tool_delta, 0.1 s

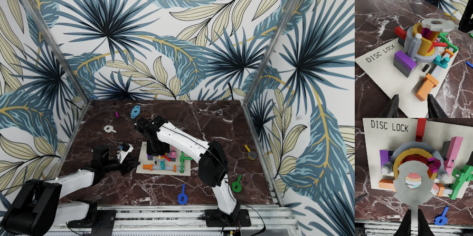R -79 750 366, -1 100 4, 100 1 8, 10. L -201 820 361, 79 48 39, 56 -28 -78, 38. Camera 890, 1 79 62, 100 -1 0

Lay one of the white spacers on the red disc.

R501501501500500500490 L500500500500500500501
